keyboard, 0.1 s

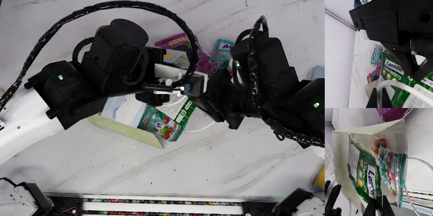R 68 548 222, -59 74 32, 60 67 -44, 11. L 35 515 265, 74 57 36, -7 59 -80, 4. Camera 788, 0 94 35, 100 0 0

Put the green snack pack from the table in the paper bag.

R> a2 f3 w2 x3 L> x3
